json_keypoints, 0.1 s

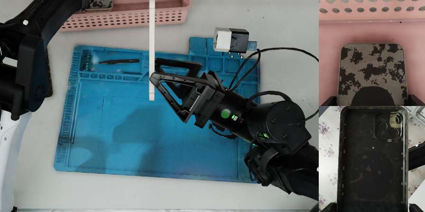R 234 -8 315, 38 87 31, 63 -1 -77, 70. L 610 144 25, 61 5 -79, 6 -100 -1, 70. Camera -5 -6 859, 32 0 -95, 0 -100 0
{"right": {"points": [187.8, -112.8, 278.5, 205.3, -8.1, 350.3, 262.5, -8.6, 280.5]}, "left": {"points": [537.7, 137.9, 120.4, 613.2, 98.8, 24.5, 607.7, 188.9, 25.8]}}

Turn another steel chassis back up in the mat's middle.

{"right": {"points": [187.7, -112.0, 276.8, 218.5, -7.1, 332.1, 249.6, -7.6, 293.7]}, "left": {"points": [537.7, 137.9, 120.4, 612.0, 119.3, 24.8, 608.9, 168.4, 25.5]}}
